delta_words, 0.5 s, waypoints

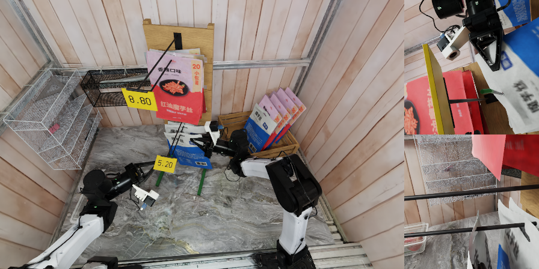R -43 607 508, -96 -9 27, 26 8 96, 4. L -172 582 373, 82 -4 57, -18 92 33, 2. Camera 858, -1 75 66, 100 1 0

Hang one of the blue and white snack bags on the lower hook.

R right 1 down 4 away 27 tipnear 1 ccw 1 open 15 L right 2 down 16 away 21 tipnear 1 cw 5 open 1
